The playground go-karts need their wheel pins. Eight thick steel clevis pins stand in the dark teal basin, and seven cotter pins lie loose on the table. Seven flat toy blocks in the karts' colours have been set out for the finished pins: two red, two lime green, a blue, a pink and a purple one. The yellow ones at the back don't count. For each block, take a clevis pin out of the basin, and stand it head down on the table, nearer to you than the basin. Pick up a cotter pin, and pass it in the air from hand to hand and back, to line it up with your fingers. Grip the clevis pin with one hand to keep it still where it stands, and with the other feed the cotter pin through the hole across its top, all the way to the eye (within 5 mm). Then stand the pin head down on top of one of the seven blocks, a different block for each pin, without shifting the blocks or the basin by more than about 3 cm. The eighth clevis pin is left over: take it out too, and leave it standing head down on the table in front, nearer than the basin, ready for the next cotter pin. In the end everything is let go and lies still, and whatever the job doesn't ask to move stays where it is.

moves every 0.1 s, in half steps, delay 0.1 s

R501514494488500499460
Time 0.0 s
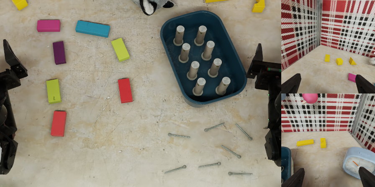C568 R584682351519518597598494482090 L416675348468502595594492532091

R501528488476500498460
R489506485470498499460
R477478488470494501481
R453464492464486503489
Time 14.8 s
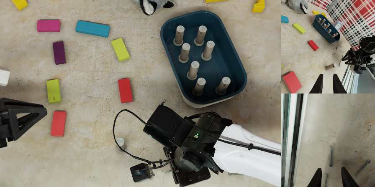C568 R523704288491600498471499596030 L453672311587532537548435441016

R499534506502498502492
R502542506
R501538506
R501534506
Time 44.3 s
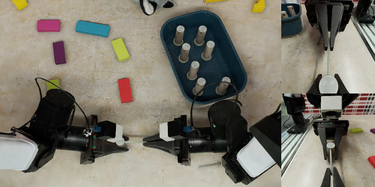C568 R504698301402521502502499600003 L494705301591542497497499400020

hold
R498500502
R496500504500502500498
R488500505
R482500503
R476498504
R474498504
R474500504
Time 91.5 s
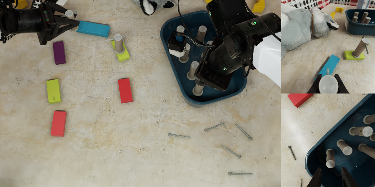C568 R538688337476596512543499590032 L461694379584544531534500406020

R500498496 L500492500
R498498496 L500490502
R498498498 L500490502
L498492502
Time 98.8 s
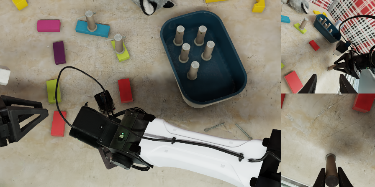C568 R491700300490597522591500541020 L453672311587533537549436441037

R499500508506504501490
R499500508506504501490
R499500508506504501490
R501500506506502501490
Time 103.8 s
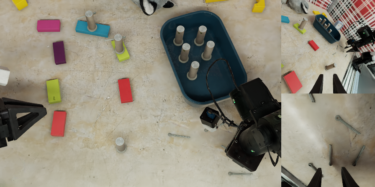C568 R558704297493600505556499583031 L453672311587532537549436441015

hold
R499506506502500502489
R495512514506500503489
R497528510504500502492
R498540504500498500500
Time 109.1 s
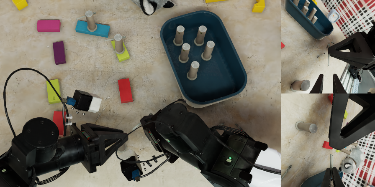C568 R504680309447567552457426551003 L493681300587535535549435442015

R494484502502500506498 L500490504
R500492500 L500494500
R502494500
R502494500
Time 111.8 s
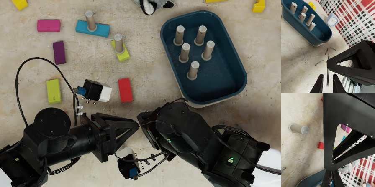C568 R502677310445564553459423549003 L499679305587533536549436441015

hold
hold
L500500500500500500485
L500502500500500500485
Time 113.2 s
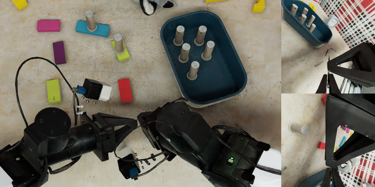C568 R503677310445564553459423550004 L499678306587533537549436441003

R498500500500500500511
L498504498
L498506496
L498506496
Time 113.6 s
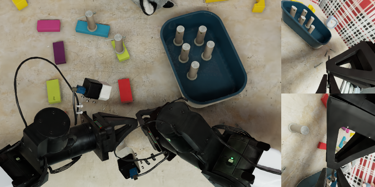C568 R502677310445564553459423550015 L499678306587531537549436441003

R507502491496496500500 L498506498
R516500481490494501500 L498506498
R526486472479492516500 L498506498
R537472467468492531500 L498506498
R546482472448496549500 L499512490507510509498
R546504472431496558500 L501518484517522517498
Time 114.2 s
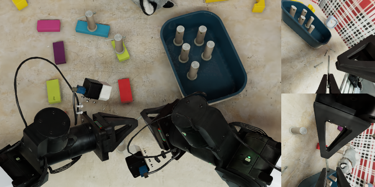C568 R506671309437560549468422554015 L499678306587532537548436440003

R540528471417492563500 L503524484532538525498
R527530466414488569500 L505524488547550530498
R517518464418484573500 L508522497561562531498
R513508469422482577500 L512518501571572528498
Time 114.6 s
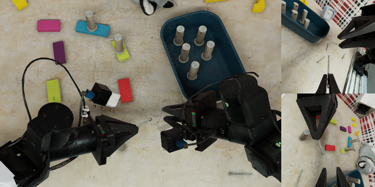C568 R516674310422553533494441581015 L499682304589538526544450425003

R512514479426482572500 L512520505570574522498
R515522487429484568500 L510524505570574516498
R498532482438484555500 L506522503559564509498
R486536475448484545500 L504520502549556504497
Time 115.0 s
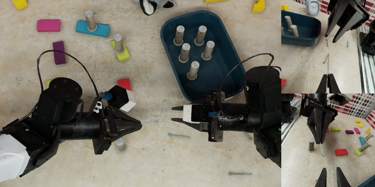C568 R520681312408534516509477597015 L501685307590543510520480404003

R473526470464484531500 L504512500534542499497
R471514470480484520500 L504508500524530498497
R478500474491488513500 L502504498514518497498
R488496477497492508500 L500500498508512497498
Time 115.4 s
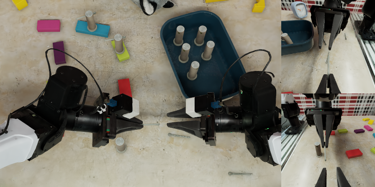C568 R517686310403523507506498600015 L502688308590543500501497400003

R498502480496494504500 L498498500504506498498
R500508480494494502500 L498498502
R502512478494494501500
R502512480494494501500
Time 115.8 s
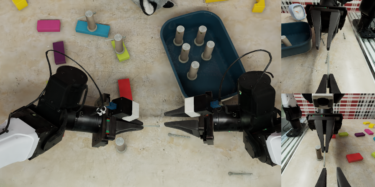C568 R516685310402521506505497600015 L502688307591542498498499400003

R502512482494496501500
R501510488
R499506494
hold
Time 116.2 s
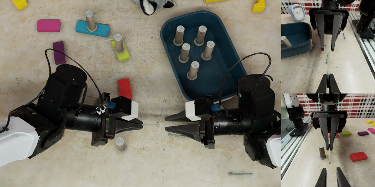C568 R516686308402521503503499600015 L502688308591542497497500400003

hold
hold
hold
hold
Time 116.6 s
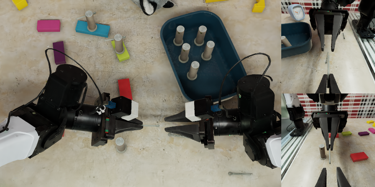C568 R516686308402520503503499600015 L502688308591542497497499400003

R494498502500502500500
R491498507502504500500
R480502504
R474506502500504498500
R476506504
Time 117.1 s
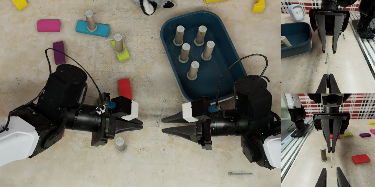C568 R513686307402520501501499600015 L502688308591542497497499400003

R483504507
R491500511502506498500
R497502512
R499502512
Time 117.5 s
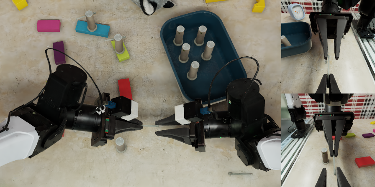C568 R511687306402520501501500600015 L502688307591542497497499400003

R499502512
R499500512
R499500512
R499500510
R499498508
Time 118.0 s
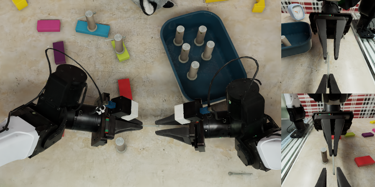C568 R511687306402521502502500600015 L502688307591542497497499400003

R499498506
R498496504
R500496502
R500498500
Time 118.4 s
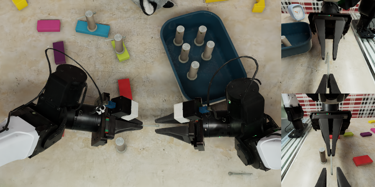C568 R511687307402521503503500600015 L502688307591542497497499400003

hold
hold
R500498500500500502485
R500500500500500502485
R500500500500500502495
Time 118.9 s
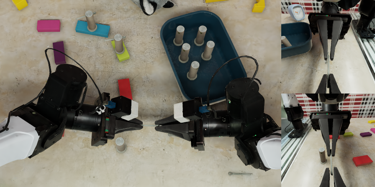C568 R511687307402521503503500600004 L502688308591542497497499400003

hold
hold
hold
hold
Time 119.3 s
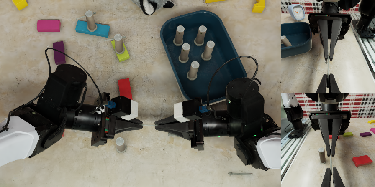C568 R510687307402521504504500600003 L502688308591542497497499400003

hold
hold
hold
hold
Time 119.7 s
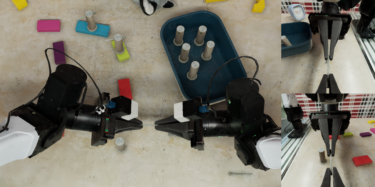C568 R510687307402521504504500600003 L502688308591542497497499400003

L500498500500500500540
L500498500500500500540
L500500500500500500528
R502502496
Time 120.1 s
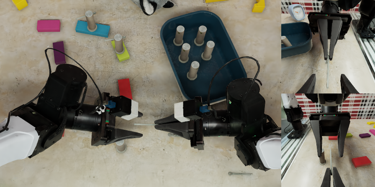C568 R510686308402520504504499600003 L502688308591542497497499400041

R502504496
R502504496
R502504496
R502504496 L495502492502502500500
L489502487
R498502498504500500498 L476508476506502496500
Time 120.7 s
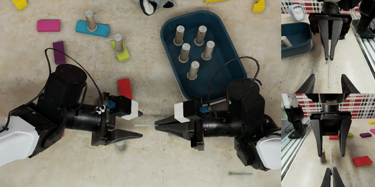C568 R510687307402520503503500600003 L502688308591542497497499400043

R496500498510500503498 L463512463511502493500
R494510495510502503498 L461540463510502495500
R491520489510502503498 L467556471508504495500
R489536485506502501498 L476570480502504498500
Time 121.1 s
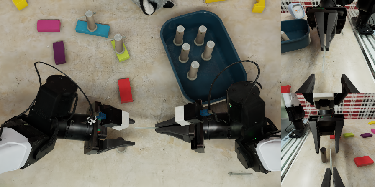C568 R510688305402520503502499600003 L497692304591541499498502400043

R489538485504504502498 L478580482496504500500
R491536489502506500498 L485560483496504500500
R491530493502506500498 L489538487498504498500
R488514503504506502498 L495514488
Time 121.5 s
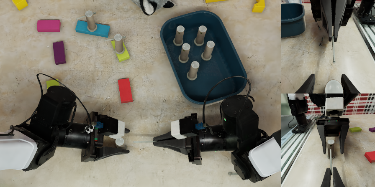C568 R510696300402521500501501600003 L494703302590544498499499400043

R487504509504506502498 L495506486
R485496511506506501498 L495506482
R485496511504506502498 L492508481
R489498513504506502498 L492510481496504498500
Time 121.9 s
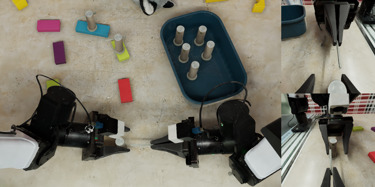C568 R508697299402521500501501600003 L494704303590543499499501400043

R493500515502506502498 L492510481496504500500
R495500514502506500498 L493508485
R495500514502506500498 L495504492
R495500514502506500498 L498502494
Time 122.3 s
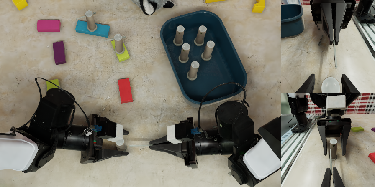C568 R508697299402521501501500600003 L494704302591542498497501400043

R495498512 L498504496
R495498508 L498504496
R496498504
hold
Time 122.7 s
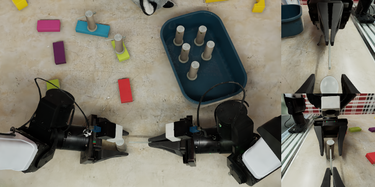C568 R507697301402521503503500600003 L493704301591542497497501400043

hold
hold
hold
hold
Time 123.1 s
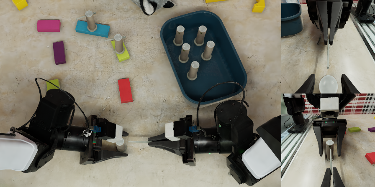C568 R507697301402521504504500600003 L493705301590542497497500400043

L500500500500500500460
R498500498 L500500500500500500460
R496500498 L500500502500500500478
R496500498 L500500502500500500481
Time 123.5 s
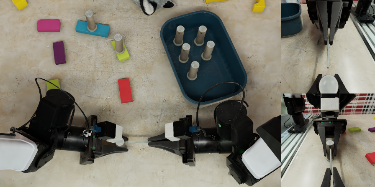C568 R507697301402521503503500600003 L493705301590542497497500400020

L500500502500500500481
L500500502500500500481
L500500502
L502500500
R498500502 L502498500
R496500502 L502500502
R496500502 L502500502
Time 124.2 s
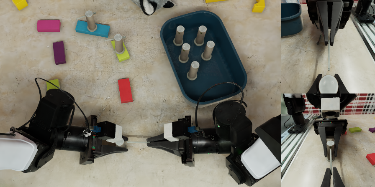C568 R506697301402521503503500600003 L493705301590542497497500400020

R496498500 L502500502
R496498500 L502498500
L502498502
R496500500 L500500502
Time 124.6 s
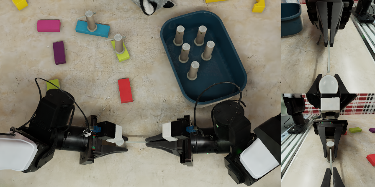C568 R505697301402521503503500600003 L493705301590542497497500400020

L500498502
R496500500
hold
hold
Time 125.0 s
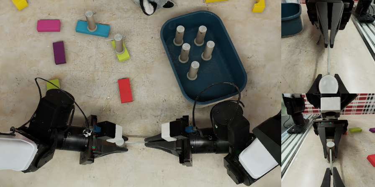C568 R505697301402521503503500600003 L493705301590542497497499400020

R498498500
hold
R498500500
hold
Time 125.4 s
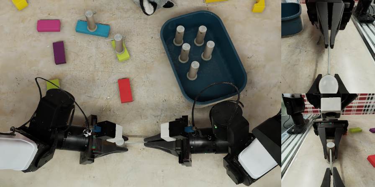C568 R505697301402521503503500600003 L493705301590543497497499400020

hold
hold
hold
R498500500
hold
R496500500
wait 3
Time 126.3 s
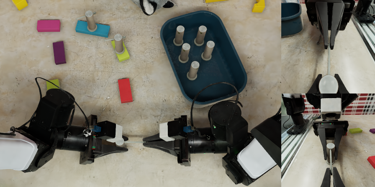C568 R504697301402521503503500600003 L493705301590543497497499400020

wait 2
R498500502
R494500502500502500498
R488500503
R484500503
R478500504
